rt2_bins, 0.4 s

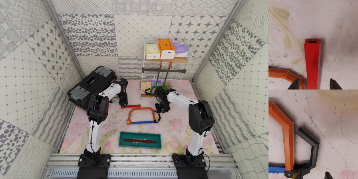R 326 -157 65, 1 0 -100, 15 -99 0, 31. L 410 131 57, 2 -17 -99, 100 10 0, 44. Camera -119 62 894, 63 -1 -78, 0 -100 1

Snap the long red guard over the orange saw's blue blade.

0 128 128 128 128 128 128 167 128 128 116 128 128 128 134
